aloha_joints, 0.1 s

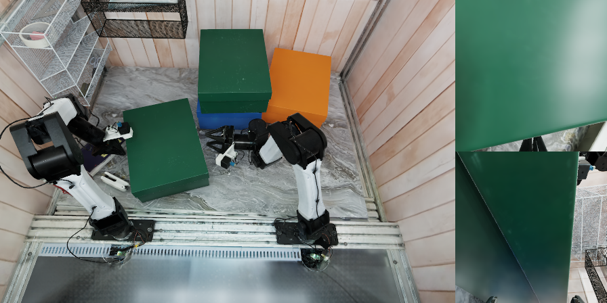R joints 30 123 43 75 -55 -85, 309 30 88, 9 99 -4, 18 3 98, 52. L joints 26 104 72 -77 27 107, 256 344 75, -8 -53 -84, -97 -17 19, 0. Camera -174 -43 860, 49 1 -87, 2 -100 0
[0.452, 1.812, 1.249, -1.349, 0.473, 1.871, 0.00, 0.532, 2.144, 0.755, 1.303, -0.964, -1.480, 0.57]

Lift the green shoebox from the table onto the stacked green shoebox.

[0.460, 1.826, 1.238, -1.373, 0.479, 1.886, 0.00, 0.525, 2.212, 0.802, 1.287, -0.988, -1.475, 0.56]
